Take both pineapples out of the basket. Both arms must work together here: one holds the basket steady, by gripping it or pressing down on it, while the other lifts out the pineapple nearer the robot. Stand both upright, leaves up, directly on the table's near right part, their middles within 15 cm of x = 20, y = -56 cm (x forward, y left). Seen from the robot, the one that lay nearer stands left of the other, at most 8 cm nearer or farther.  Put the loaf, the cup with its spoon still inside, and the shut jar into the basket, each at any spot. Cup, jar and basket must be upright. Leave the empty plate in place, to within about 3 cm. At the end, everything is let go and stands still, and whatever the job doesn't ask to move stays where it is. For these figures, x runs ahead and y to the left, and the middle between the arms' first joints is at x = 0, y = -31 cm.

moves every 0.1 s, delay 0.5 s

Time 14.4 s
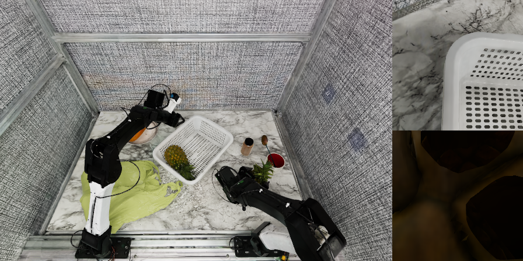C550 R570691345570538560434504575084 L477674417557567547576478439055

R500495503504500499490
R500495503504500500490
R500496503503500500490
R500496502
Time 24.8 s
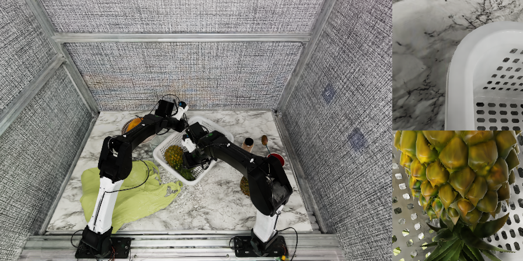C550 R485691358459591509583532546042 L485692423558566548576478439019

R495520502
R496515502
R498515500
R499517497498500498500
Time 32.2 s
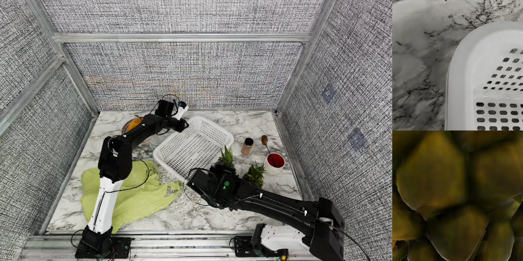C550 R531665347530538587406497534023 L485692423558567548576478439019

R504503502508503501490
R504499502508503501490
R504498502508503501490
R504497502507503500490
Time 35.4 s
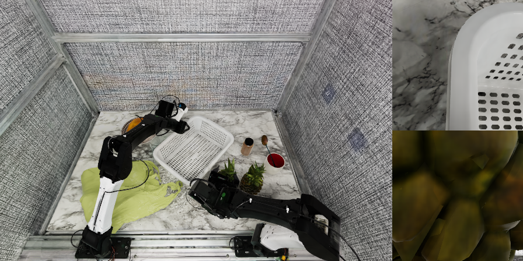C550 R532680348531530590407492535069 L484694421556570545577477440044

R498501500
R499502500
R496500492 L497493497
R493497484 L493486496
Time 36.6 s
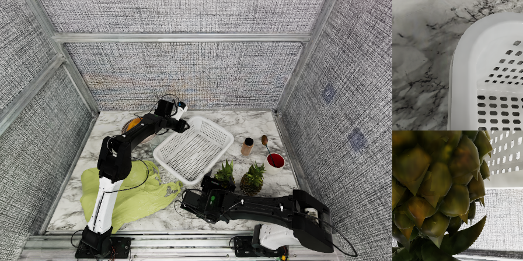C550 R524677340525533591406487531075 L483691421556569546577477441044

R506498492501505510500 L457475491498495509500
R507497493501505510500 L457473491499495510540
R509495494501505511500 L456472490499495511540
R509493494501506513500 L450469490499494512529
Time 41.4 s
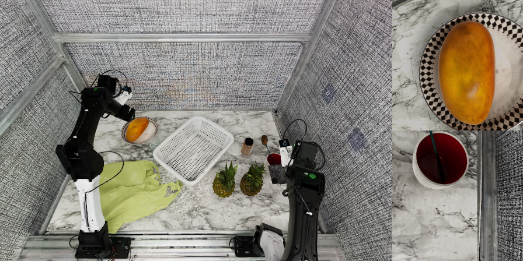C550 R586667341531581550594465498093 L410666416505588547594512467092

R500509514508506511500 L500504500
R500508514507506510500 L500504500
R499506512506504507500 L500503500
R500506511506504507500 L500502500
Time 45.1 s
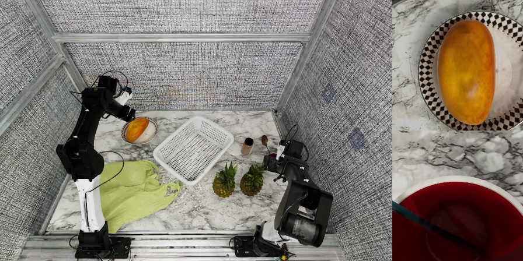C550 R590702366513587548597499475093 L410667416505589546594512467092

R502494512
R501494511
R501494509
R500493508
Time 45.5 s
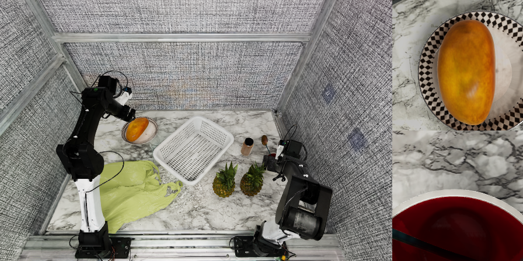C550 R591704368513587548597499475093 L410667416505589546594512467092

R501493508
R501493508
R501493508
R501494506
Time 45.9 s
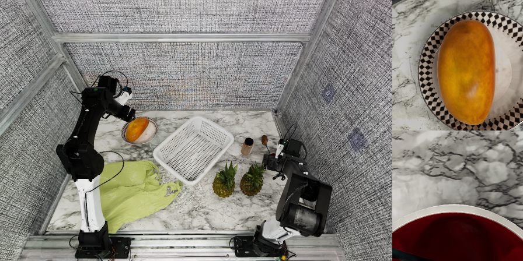C550 R591705369513587548597499475093 L410667416505589546594512467092

R501496503
hold
hold
hold
hold
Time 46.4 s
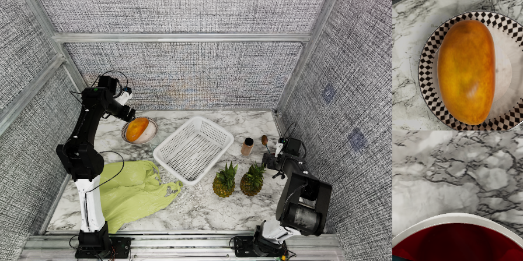C550 R591704371514586548597498475093 L410667416505589546594512467092

hold
hold
R499501499499500501495
R499501499500500501495
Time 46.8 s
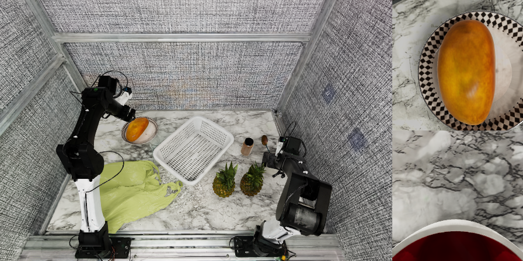C550 R592703372515586549597498475093 L410667416505589546594512467092

R499501500500500501492
R499500500500500501492
R500500499500500500492
R500500499500500500492
R501501499500500500495
R501501499500500500495
R500501499500500500506
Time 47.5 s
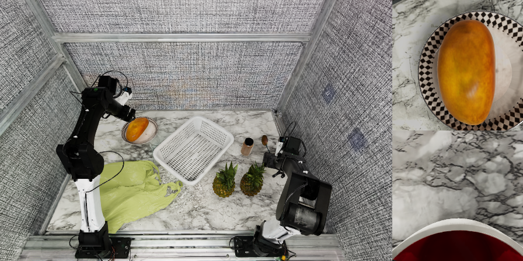C550 R591703372515586548597498475086 L410667416505589546594512467092

R500500499
R500501499
hold
R500495499 L498503503503499502500
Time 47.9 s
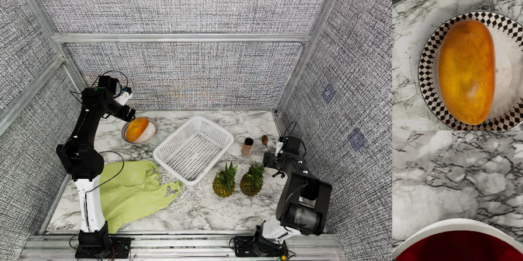C550 R591703372515586548597498475084 L410667416505589546594512467092

R500489500 L497506505507498504500
R499481500 L497517500506498505500
R499473500 L498512498507499505500
R500468502 L499503500509499504500
R498459505504501498500 L502504503509500504500
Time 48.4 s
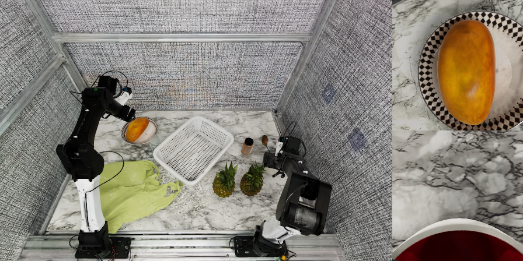C550 R591703372515586548597498475084 L410667416505589546594512467092

R496452508506502497500 L503511502506500503500
R495450509507502497500 L504515501505501503500
R490446509507502498500 L504516505504501502500
R487443508506503498500 L504516510504501501500
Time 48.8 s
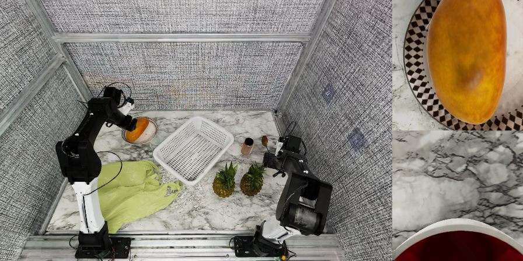C550 R590703370513589544597499475084 L408682412500592540594514468092

R487447507506503498500 L504509514505501500500
R483448508506503498500 L504514513503501500500
R478451509506504498500 L503521509
R478455509505504498500 L503522507
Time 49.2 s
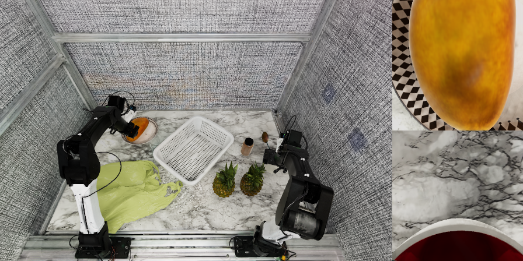C550 R589694370513589543596498474084 L408693410497592538593516468092

R474457512506504498500 L503520506
R473460514506505498500 L503517508
R475465514505505499500 L503514507
R472470517505505499500 L503514507
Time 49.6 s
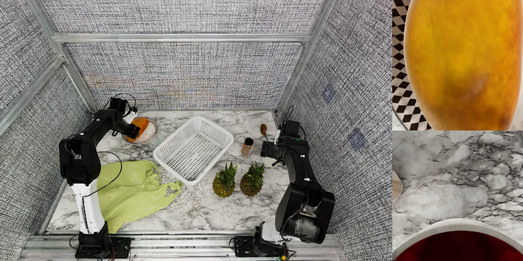C550 R583683372514589543596498473084 L408696413497591541593517468092

R471475518504505499500 L503514505
R472478517504505498500 L503513505499501500500
R470479519505505499500 L502512503
R470479520505506499500 L502510502
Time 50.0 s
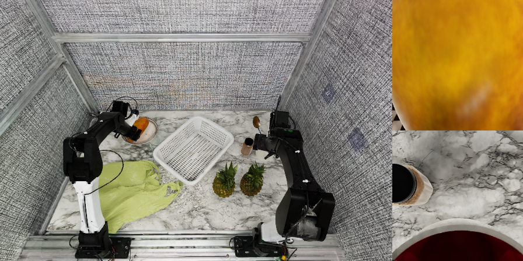C550 R573673375515588544596498473084 L408702414497591540593517468092

R473480519506506498500 L503505503
R470483520506506498500 L503501503
R469487520506507498500 L503502502
R472488520506507499500 L503502501
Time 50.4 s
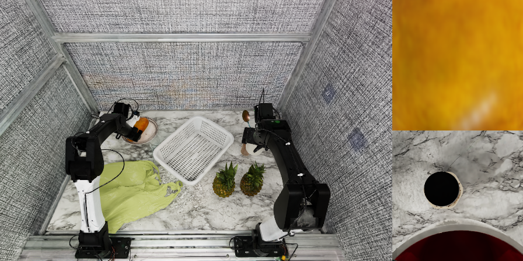C550 R562669379515589543596497472084 L408705415497592540593517468092

R470489521506506499500 L503502501
R470490521506507499500 L502503501
R472489520506506498500 L502503500
R469491521506506498500 L502502500
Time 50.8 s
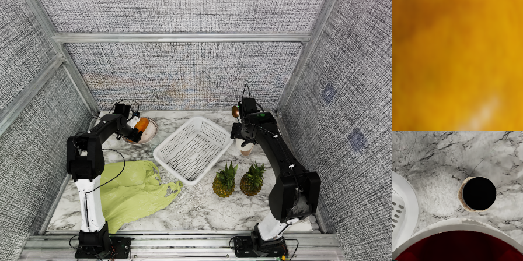C550 R551668384516589543596497471084 L408707416497592540593517468092

R469493520506506498500 L502503499
R473492519506506498500 L502502500
R472496519506506499500 L501502500
R471498519506506498500
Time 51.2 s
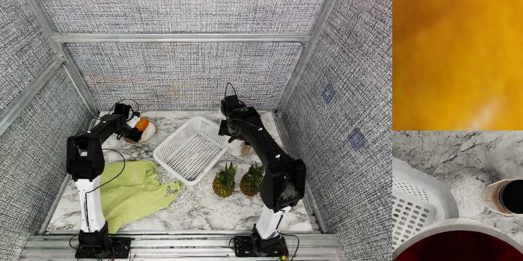C550 R539669389517589542595496469084 L408707416497592540593517468092

R474498519506506498500
R475506517506506498500
R479513515506506498500
R487509512506506498500
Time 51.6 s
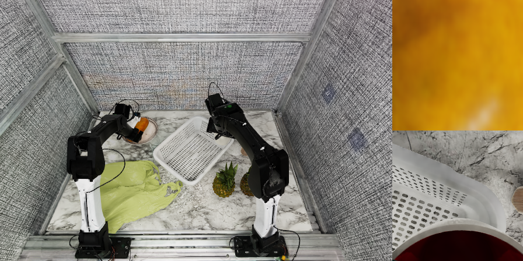C550 R527672394518589542594496467084 L408707416497592540593517467092

R492514513507505498500 L500498500499499500460
R495518514508505499500 L500498500499499500460
R498524512508504499500 L500498500499499500460
R499528510507504498500 L500498500500500500460
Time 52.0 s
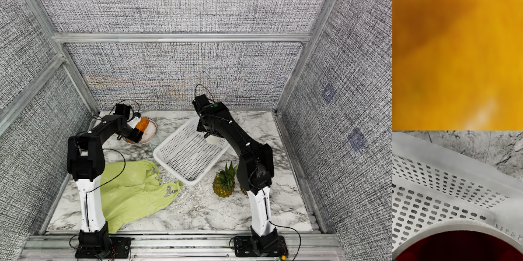C550 R517677399520589541593496465084 L409708416497592540593517467092

R499521510507503498500 L500498500500500500460
R498514512508503499500 L500498500500500500460
R498510512509502499500
R499509510508502499500
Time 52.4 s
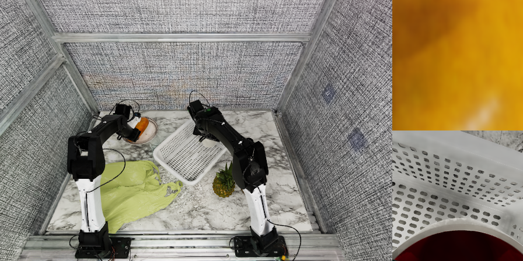C550 R514686400521589540592495462084 L409708416497592539593517467062

R500507509507502498500
R500503509507502498500 L501499501
R500501509507502498500 L500499501
R501503508506501498500 L500499501
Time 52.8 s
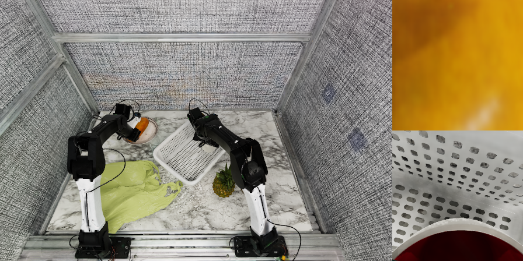C550 R514695399522589539592495460084 L409708416497592539593517467062

R501503506505501497500 L500499501
R501503506505501497500
R501503506505501497500
R502504505504501497500
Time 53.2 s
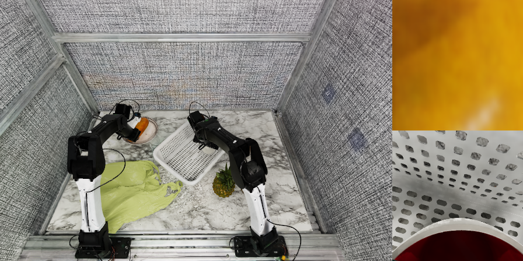C550 R514699400522589540591496459084 L409708415497592539593517467062

R502504503503501497500 L500499501
R503503502502501497500 L500499501
R503503502502501497500
R503503501502501497500
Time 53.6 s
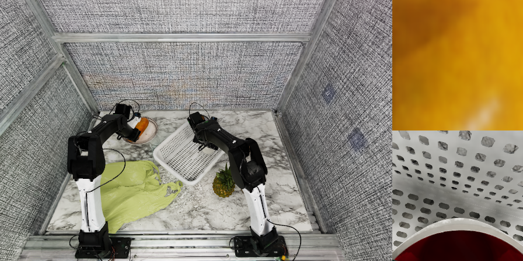C550 R514701401521588542591497459084 L409708415497592539593517467062

R502503501502501497500
R502503501
R503503500
R503503500
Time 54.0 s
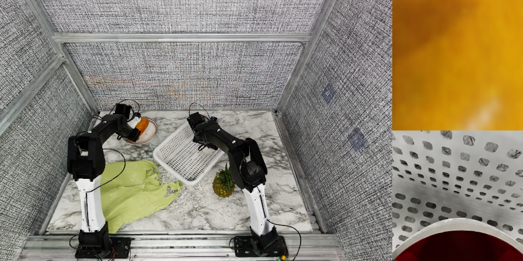C550 R514701402522587543591498459084 L409708415497592539593517467062

R503503500
R502503499
R502503499
R502503498
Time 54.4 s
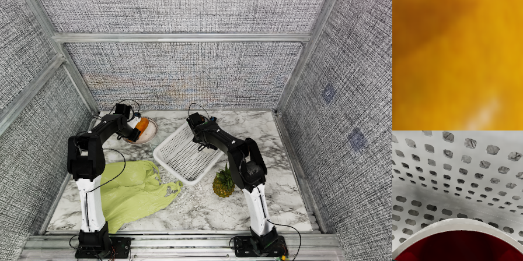C550 R513701402523586545591497459084 L409708415497592539593517467062

R502503498
R502503498
R502503498
R501503498
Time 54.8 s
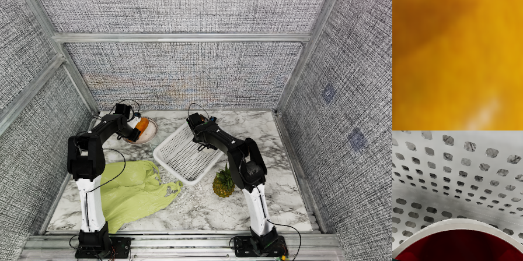C550 R514701402523586546591497458084 L409708415497592539593517467062

R501503498
R501503498
R501503498
R501503498
R501503498
R501503498
R501502498
R501502498
R500502499
R500502499499500500514 L500486500
R500502499499500500509 L500472500
R499500500499500501506 L505461496
R497491503 L510457489499501500490
R496486505503499503500 L513459483497502500490
R495484504503499503500 L519458476497502500490
R494482503503499503500 L522455474
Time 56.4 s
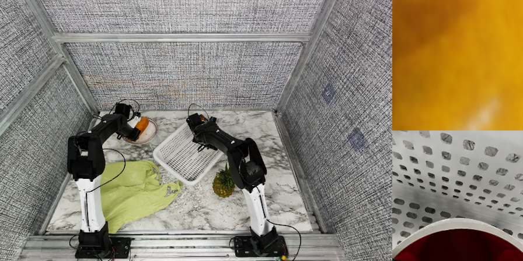C550 R514702402525586544591495458089 L409706416497592540593517467062

R494479502503499503500 L525455470500501500490
R495479503504500503500 L518465476
R495475502504500503500 L517468476
R494471501504500503500 L517472474498499500490
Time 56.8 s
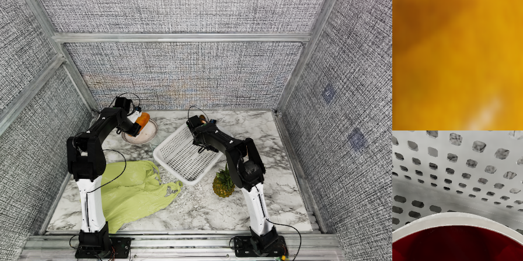C550 R515705400526587542591493458093 L412697416498592539592517465062

R493466501505500504500 L521470470
R493468501505500504500 L515473476
R494457498505500504500 L524463472501500500490
R494446494505500504500 L530458468501500500490
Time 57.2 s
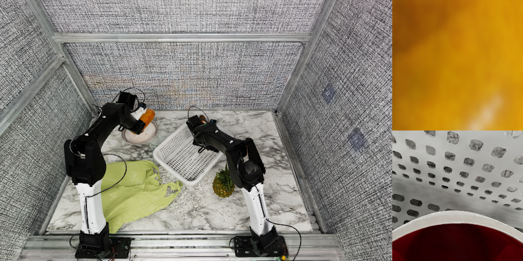C550 R515705400527587541591492459093 L420687412500591541591517462062

R505441491505497504500 L533458465
R517441488505494504500 L535460466501500500490
R527447486503491503500 L529466467
R523465488501492502500 L514477475499498501490
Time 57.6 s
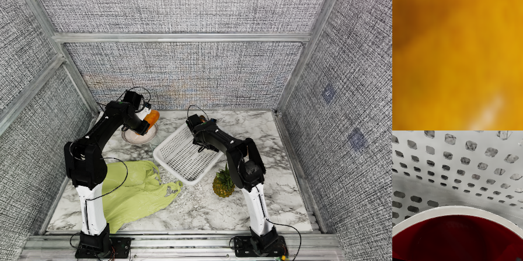C550 R515702399527587540591491459093 L429681406501592538590516459062

R526473490500491502500 L514483476
R526477488499488502500 L517486474499498501490
R530474485499485502500 L524484471
R521472492501487503500 L520483476
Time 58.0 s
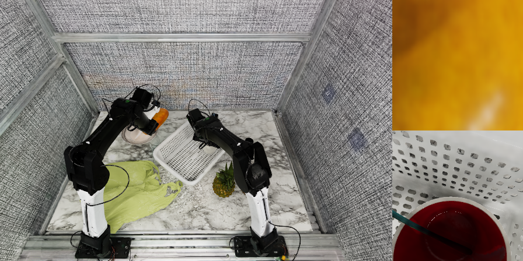C550 R516689396524587544592494461093 L442671398503592540588516456062

R522474493502486503495 L520487478502498500490
R525481491501483503495 L519492478502498500490
R533485487500481503494 L523497476
R525484493502484503500 L517499480
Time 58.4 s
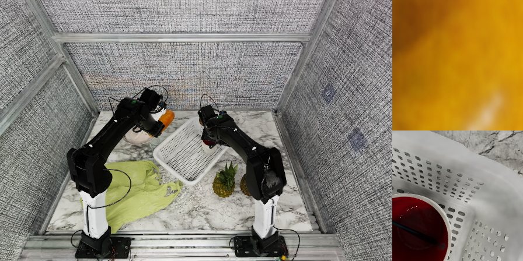C550 R526682392522588543594493467093 L450669392502593538588516455061

R521482496503483504500 L517507482501498500490
R522486496503481504500 L516513485
R529490492502479504500 L518519484502498501490
R523489494503484503500 L515511488502498500490
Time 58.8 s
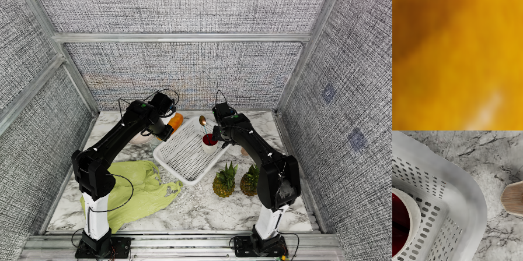C550 R534678389517589543597493476088 L459668387503592538587516453061

R521487495505482503500 L512514490503498500490
R521488495505481504500 L508518494503497499490
R520490494504482504500 L502521495502497501490
R522489496505485503500 L500524497503497500490
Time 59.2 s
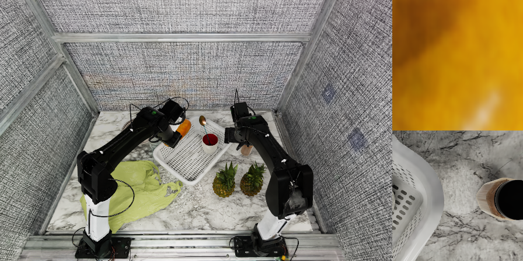C550 R547676384510591541599494489085 L469672381504593537586516451061

R514490496504484503500 L502526499504498499490
R505491497504486503500 L499534499503498500490
R499491498504490503500 L498532501503498499490
R494491500505492502500 L498520503504498499490
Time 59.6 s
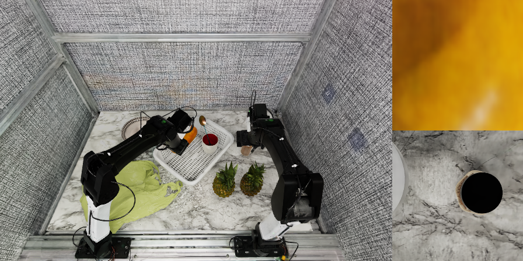C550 R556676381504591541600496499085 L475678377504593537585516450061

R492491501505494503500 L498518503504498499490
R493490501505496503500 L497518503503498499490
R494489501505496503500 L496520501
R496490502505497502500 L495519500
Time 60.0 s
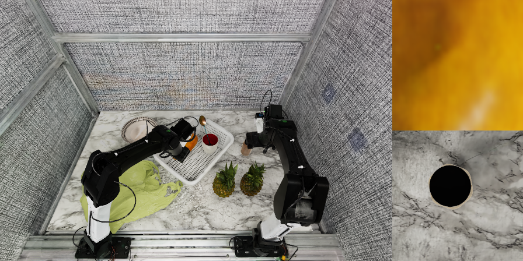C550 R565676380500591540600496508085 L476691375503593536585517450061

R498494502503498501500 L495517500
R500498503 L494517499
R501500502 L494518498
R501501502 L493519497499499503490
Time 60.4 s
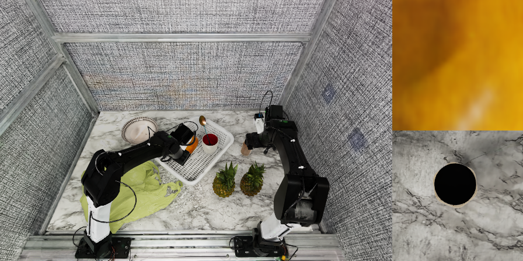C550 R564675379497591541599497512085 L477697376505592538585516450061

L493520497499499503490
L492522496499499504490
L492520496498499504490
L492517496498499504490
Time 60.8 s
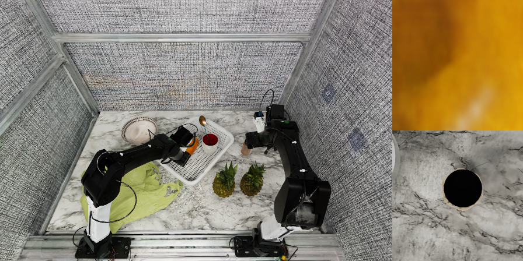C550 R563673379495590544599498515085 L477700377506591540586516451061

L492514496498499504490
L492512496499499503490
L491512495498499504490
L491512495498499504490
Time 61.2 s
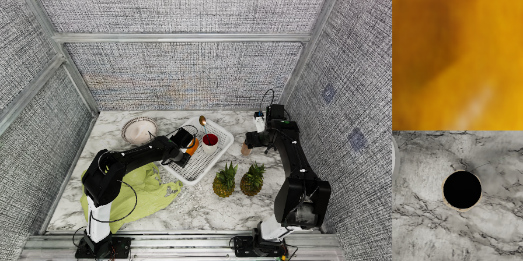C550 R563673380495590544599498515085 L477702377507591541586515451061

L492509496498499503490
L494507497499499503490
L496505498
L498502499
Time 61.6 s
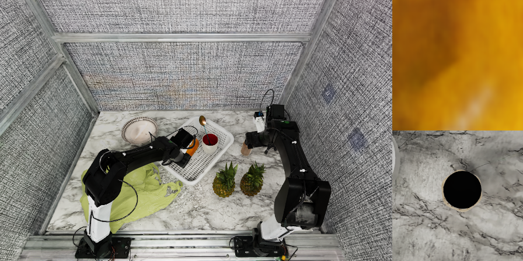C550 R563673380495590544599498515085 L477704377507591541586516451061

hold
hold
hold
R501507512503501500500 L500500498499500500528
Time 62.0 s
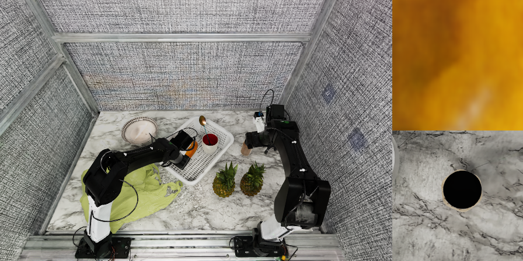C550 R563673380495590544599498515085 L476706376504592540586517451061

R502516524505501499500 L500500499499500500528
R501528530504501500500 L500500499500500500524
R499538530
R498531522
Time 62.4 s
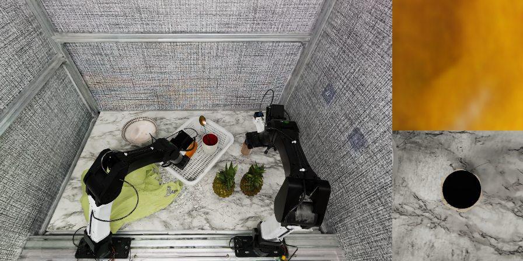C550 R563674380495590544599498515085 L475706376503592540586518451061

R497530519 L501491497
R495530518 L501483495
R494532517 L501469493
R492534515500500500500 L503455493
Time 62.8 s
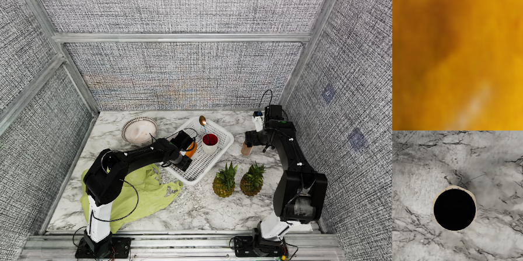C550 R564679386496589546599497514085 L475706376503592540586518452088

R493526512 L497441497503497497500
R493519510 L490434499504494496500
R494515507 L483437500503492497500
R494513503499500501500 L473446500503491498500
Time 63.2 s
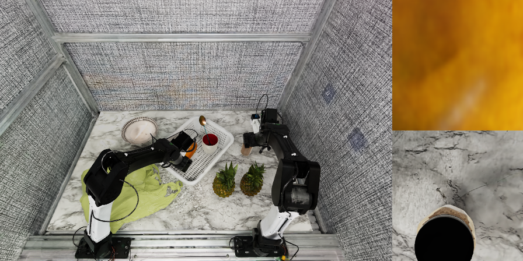C550 R565689391497589546599497513085 L475707374502593538585518451088

R494513500 L463454502502490499500
R493512497497499501500 L455457503501490499500
R494509497 L466464504502492499500
R494508497 L467465504503492498500
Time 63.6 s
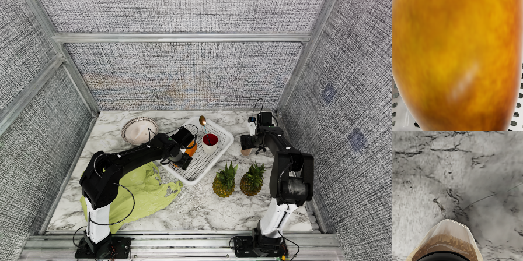C550 R564697395497589546599497513085 L475695372501593538586518452088

R494507497 L466465504503491498500
R494506497 L458463505503488498500
R494506497 L466466505504490497500
R494506497 L465467505504490497500
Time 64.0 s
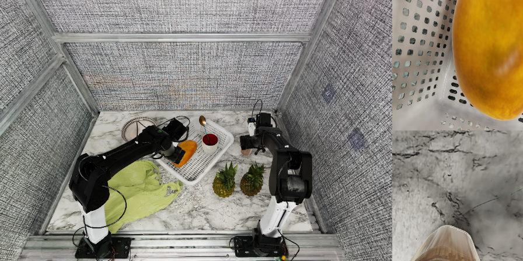C550 R564699396497589545599497513085 L466685373498593537590518460088

R495506497 L464469504504490498500
R497505497 L457469505504488498500
R499503499 L465471504505490498500
L469471503505492498500
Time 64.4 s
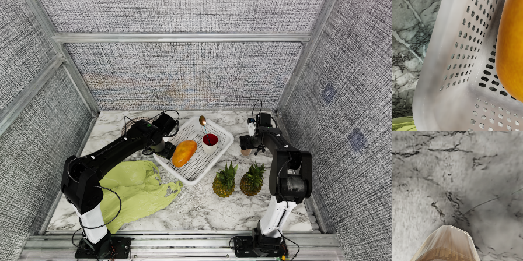C550 R564700396496589545599498513085 L455680374493593536593519469088

L473473502505495498500
L473475503504495498500
L474475503505496498500
L480476502504498498500
